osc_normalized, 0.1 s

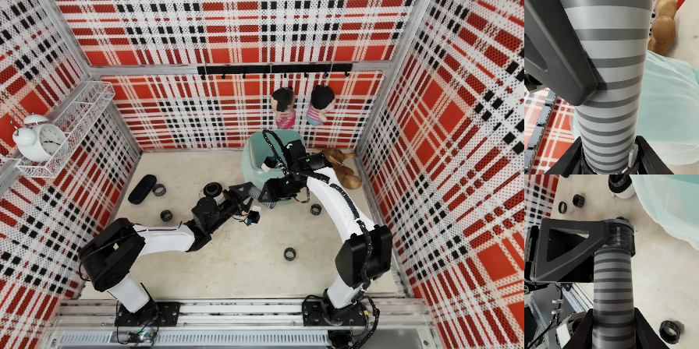R 298 -87 236, 4 65 -76, 45 -69 -57, 35. L 349 -35 214, 71 -70 0, -17 -17 -97, 44. Camera -129 -86 890, 63 1 -78, 0 -100 -2

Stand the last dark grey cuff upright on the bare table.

[-0.015, -0.016, 0.011, 0.001, -0.005, -0.001, 1.00, 0.020, 0.019, -0.002, 0.000, 0.000, 0.000, 1.00]
